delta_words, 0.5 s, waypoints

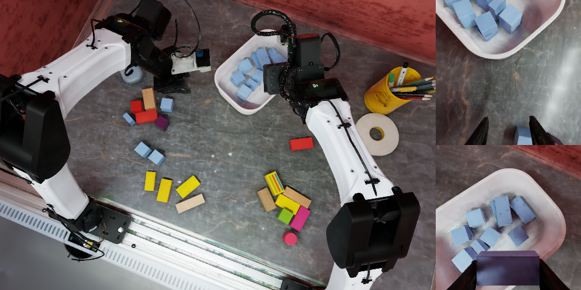R 165 675 347, -8 79 60, 99 -1 14, 59. L -75 693 325, 48 88 0, 6 -3 -100, 41. Camera 786, 1 97 22, 100 -1 0

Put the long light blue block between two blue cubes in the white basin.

R left 22 down 3 away 34 tipaway 2 ccw 5 tipleft 1 close 10 L left 43 down 13 near 27 cw 10
